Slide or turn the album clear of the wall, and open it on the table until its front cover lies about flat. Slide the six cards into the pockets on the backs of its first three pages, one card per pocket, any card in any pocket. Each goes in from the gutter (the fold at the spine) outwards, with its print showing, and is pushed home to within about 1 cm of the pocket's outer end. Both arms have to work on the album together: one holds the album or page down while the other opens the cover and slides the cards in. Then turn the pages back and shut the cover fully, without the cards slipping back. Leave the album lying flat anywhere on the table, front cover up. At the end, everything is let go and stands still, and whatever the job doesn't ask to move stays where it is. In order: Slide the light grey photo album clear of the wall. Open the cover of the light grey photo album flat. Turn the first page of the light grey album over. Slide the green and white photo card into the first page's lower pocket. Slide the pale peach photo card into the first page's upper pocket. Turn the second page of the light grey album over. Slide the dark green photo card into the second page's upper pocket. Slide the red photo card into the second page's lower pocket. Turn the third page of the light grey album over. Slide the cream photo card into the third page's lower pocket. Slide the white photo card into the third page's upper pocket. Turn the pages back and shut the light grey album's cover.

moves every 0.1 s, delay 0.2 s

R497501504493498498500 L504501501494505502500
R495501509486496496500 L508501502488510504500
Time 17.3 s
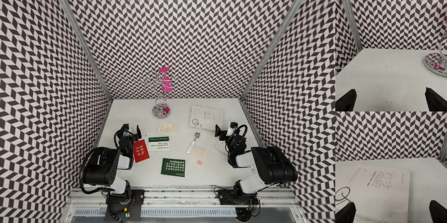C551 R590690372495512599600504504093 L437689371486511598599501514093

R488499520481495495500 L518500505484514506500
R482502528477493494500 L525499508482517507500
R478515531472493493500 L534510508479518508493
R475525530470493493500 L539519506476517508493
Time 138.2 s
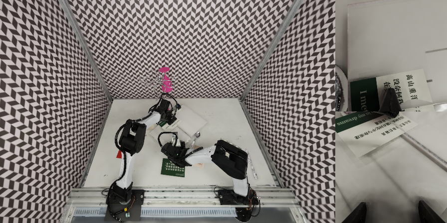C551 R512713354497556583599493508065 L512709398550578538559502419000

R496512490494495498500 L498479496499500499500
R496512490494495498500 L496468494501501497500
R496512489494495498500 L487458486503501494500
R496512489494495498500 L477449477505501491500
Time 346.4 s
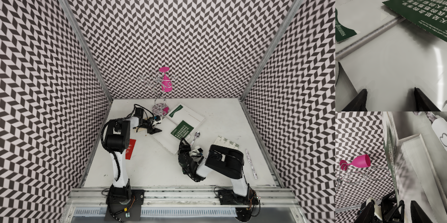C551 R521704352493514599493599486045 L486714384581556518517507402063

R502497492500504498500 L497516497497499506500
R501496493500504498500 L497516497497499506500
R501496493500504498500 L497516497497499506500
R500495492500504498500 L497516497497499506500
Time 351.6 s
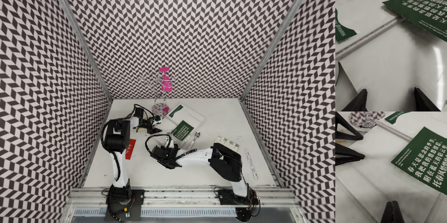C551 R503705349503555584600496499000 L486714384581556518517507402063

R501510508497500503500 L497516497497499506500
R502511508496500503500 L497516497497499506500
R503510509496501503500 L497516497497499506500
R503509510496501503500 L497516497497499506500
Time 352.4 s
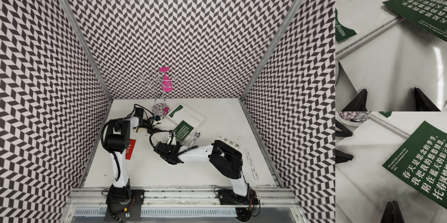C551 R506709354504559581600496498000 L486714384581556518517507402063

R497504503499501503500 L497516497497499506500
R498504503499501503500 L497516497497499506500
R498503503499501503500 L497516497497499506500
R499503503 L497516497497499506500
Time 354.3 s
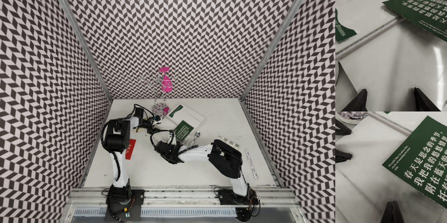C551 R506711355502561580600499498000 L486714384581556518517507402063

R508502506 L497516497497499506500
R508501505 L497516497497499506500
R508501505 L497516497497499506500
R508499505 L497516497497499506500
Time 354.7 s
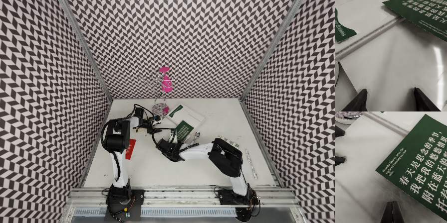C551 R508712357503562578600499497000 L486714384581556518517507402063

R507497506 L497515497497499506500
R507495506 L497516497497499506500
R507493507 L497516497497499506500
R506492507 L497516497497499506500
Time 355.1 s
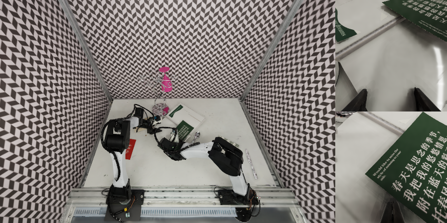C551 R510713359504563578600498497000 L486714384581556518517507402063

R508491508 L497516497497499506500
R508490509 L497515497497499506500
R511490510 L497515497497499506500
R512490511 L497516497497499506500
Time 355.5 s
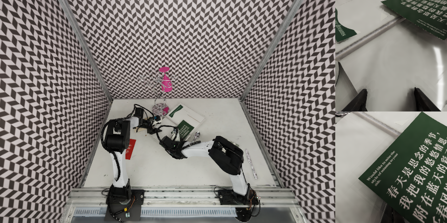C551 R512714361504563578600498497000 L486714384581556518517507402063

R512491511 L497516497497499506500
R512492510 L497516497497499506500
R512492510 L497515497497499506500
R513493510 L497516497497499506500
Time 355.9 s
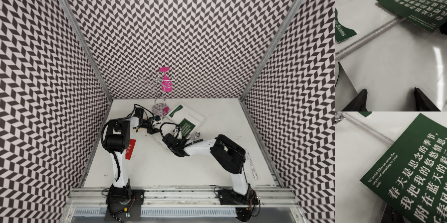C551 R515714365504563578600499496000 L486714384581556518517507402063

R513493510 L497516497497499506500
R513494510 L497516497497499506500
R513494509 L497516497497499506500
R513495509 L497516497497499506500
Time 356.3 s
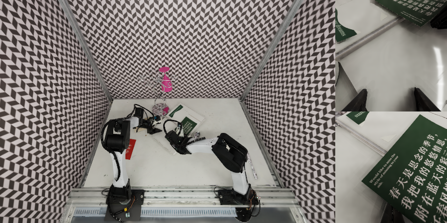C551 R518713369503562578600499496000 L486714384581556518517507402063

R513495508 L497516497497499506500
R513496506 L497516497497499506500
R511496505 L497516497497498506500
R511497504 L497516497497499506500
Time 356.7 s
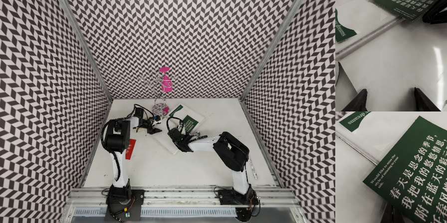C551 R521713372503562578600500496000 L486714384581556518517507402063

R511497504 L497516497497499506500
R512497504 L497516497497499506500
R510498502 L496516497497499506500
R509498500 L496516497497498506500
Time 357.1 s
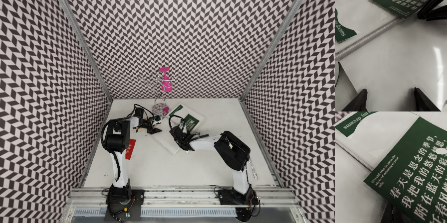C551 R523712375502562579600500497000 L486714384581556518517507402063

R507498498 L497516497497499506500
R506498497 L497516497497499506500
R506498497 L496516497497499506500
R506498497 L496516497497498506500
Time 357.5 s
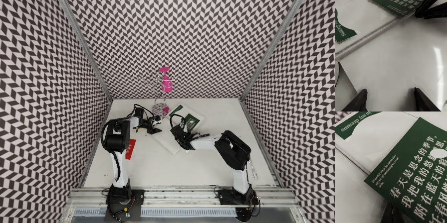C551 R524712376502562579600500497000 L486714384581556518517507402063

R506498497 L497516497497499506500
R503498497 L497516497497499506500
R501499498 L497516497497499506500
L496516497497499506500
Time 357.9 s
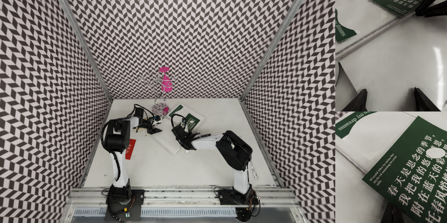C551 R525712375502563578600500498000 L486714384581556518517507402063

L496516497497499506500
L497516497497499506500
L497516497497499506500
L497516497497499506500
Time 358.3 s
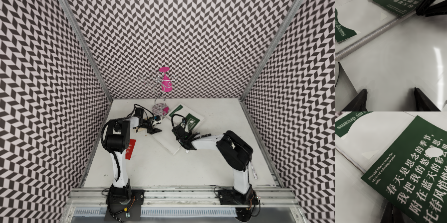C551 R526712375502563578600499498000 L486714384581556518517507402063

L496516497497499506500
R499498500 L496516497497499506500
L497516497497498506500
L497516497497499506500
R499498501 L496516497497499506500
R499498501 L497516497497499506500
R494495496 L496516497497498506500
R489490491 L496516497497499506500
R491483493497505501500 L496516497497499506500
R492475497494510502500 L497516497497499506500
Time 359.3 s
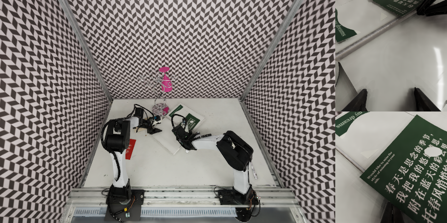C551 R526712374502564577600498498000 L486714384581556518517507402063

R501472507491515503500 L497516497497499506500
R510479511488518502500 L496516497497498506500
R518498508483516500500 L496516497497499506500
R522516506480513499500 L497516497497499506500
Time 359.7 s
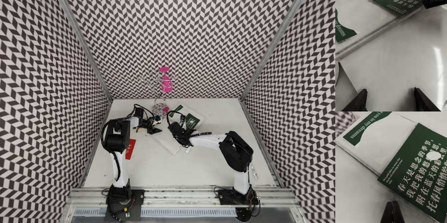C551 R521703375504567574600502492000 L486714384581556518517507402063

R519527500482509497500 L497516497497499506500
R512532495486505496500 L497516497497499506500
R505528495491502497500 L496516497497498506500
R500521498495501499500 L496516497497499506500
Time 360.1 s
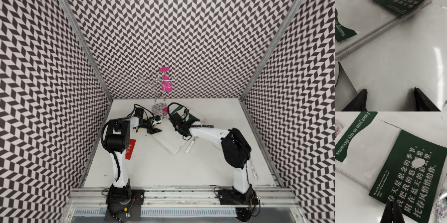C551 R527701378512576564598502479000 L486714384581556518517507402063

R499519500497501499500 L497516497497499506500
R499521500 L497516497497499506500
R499523501 L496515497497498506500
R499525501 L496516497497499506500
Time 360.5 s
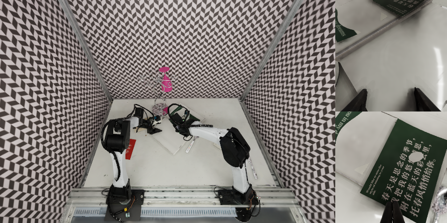C551 R528703377513579561598501478000 L486714384581556518517507402063

R499523501 L496516497497499506500
R499519501 L497516497497499506500
R499516501 L497516497497499506500
R498515502 L496516497497498506500
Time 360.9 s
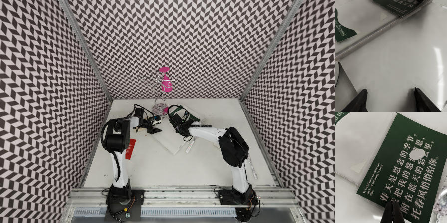C551 R528706377513579560598500478000 L486714384581556518517507402063

R499516501 L497516497497499506500
R499514501 L496516497497499506500
R500511500 L497516497497499506500
R500510499 L497516497497499506500
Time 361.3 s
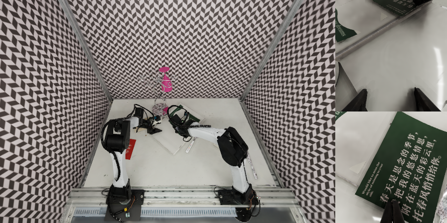C551 R527707377513579560598500478000 L486714384581556518517507402063

R501510498 L496516497497499506500
R501510497497500499500 L497516497497499506500
R501510496497500499500 L497516497497499506500
R501510496497499499500 L497516497497499506500
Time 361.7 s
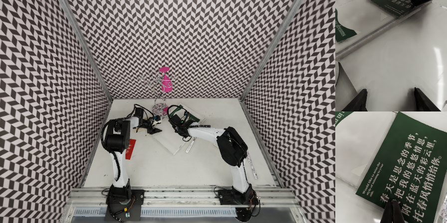C551 R527707378514578561597501477000 L486714384581556518517507402063

R501510496497499499500 L497516497497499506500
R501510496497499498500 L497516497497499506500
R501510495497499498500 L497516497497499506500
R501509495497499498500 L497516497497499506500
R502510495496499498500 L496516497497499506500
R504510497496499498500 L497515497497499506500
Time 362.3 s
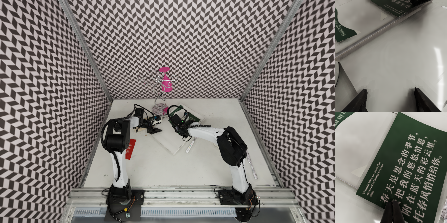C551 R527707378514577562597501477000 L486714384581556518517507402063

R506511499496500498500 L497515497497499506500
R507511500496499498500 L496516497497498506500
R509511502496499499500 L496516497497498506500
R511511503496499499500 L497516497497499506500
R513511504496499498500 L497516497497499506500
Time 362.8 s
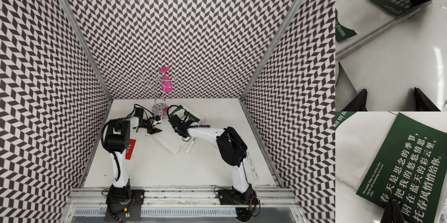C551 R527707379514577562597502477000 L486714384581556518517507402063

R512511501496499497500 L496516497497499506500
R514511501496499497500 L497516497497499506500
R515511501496500497500 L497516497497499506500
R516511501496500497500 L496516497497499506500
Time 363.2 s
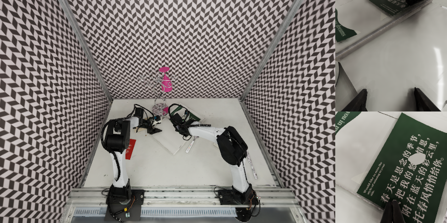C551 R528707381513577563597503477000 L486714384581556518517507402063

R517511502496500497500 L496516497497499506500
R515511500495500497500 L497516497497499506500
R513511498495499497500 L497516497497499506500
R511511496495499497500 L497516497497499506500
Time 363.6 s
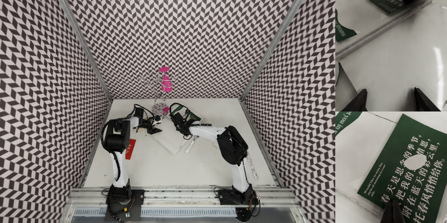C551 R529707383512577563597504477000 L486714384581556518517507402063

R511511496495499497500 L496516497497499506500
R511511495495500496500 L496516497497498506500
R511511495495500496500 L497516497497499506500
R511511495495500497500 L497516497497499506500
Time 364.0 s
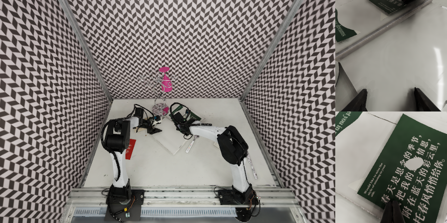C551 R529707383512577563597503477000 L486714384581556518517507402063

R511511496495500497500 L497516497497499506500
R511511496495500497500 L497516497497499506500
R511511496495500497500 L496516497497498506500
R511511496495500497500 L496516497497498506500
R511511496495500497500 L497516497497499506500
R511511496495500497500 L497516497497499506500
R509509495495500497500 L497515497497499506500
R506508494495500497500 L496516497497498506500
R506503495495500497500 L497516497497499506500
R505499495495500497500 L497516497497499506500
R504495493496500497500 L496516497497498506500
R504492491496500498500 L497516497497499506500
R503493489497500498500 L497516497497499506500
R503494488497500498500 L497516497497499506500
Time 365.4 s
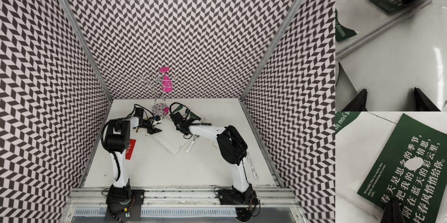C551 R529707383513577562597502477000 L486714384581556518517507402063

R505497490497500498500 L496516497497499506500
R506500490497499498500 L496515497497499506500
R505500490497499498500 L497516497497499506500
R506502490497499498500 L497516497497499506500
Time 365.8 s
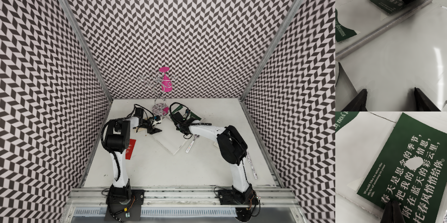C551 R529707383513578562597502476000 L486714384581556518517507402063

R506505490497499498500 L496516497497498506500
R506507490497499498500 L496516497497498506500
R506509491497499498500 L496516497497499506500
R506509490496499498500 L497516497497499506500
R506509490495499498500 L497516497497499506500
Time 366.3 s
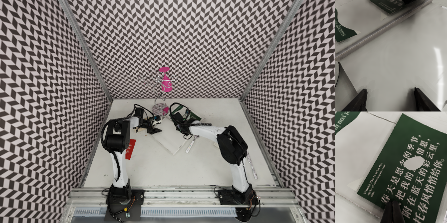C551 R529707383513577563597503476000 L486714384581556518517507402063

R505509490495499498500 L497516497497499506500
R504509490495499498500 L496516497497498506500
R504509489495499498500 L496516497497498506500
R505509490495499498500 L496516497497499506500
R505509490495499498500 L497516497497499506500
R505509490495499498500 L497516497497499506500
R505509490495499498500 L497516497497499506500
R505509490495499498500 L496516497497498506500
R505509490495499498500 L496516497497499506500
R505509490495499498500 L497516497497499506500
R505509490495499498500 L497516497497499506500
R505509493495499498500 L497516497497498506500
R504509497495499498500 L497516497497499506500
R503501497496499499500 L496516497497499506500
R503494498497499500500 L496516497497498506500
R502485498499499502500 L497516497497499506500
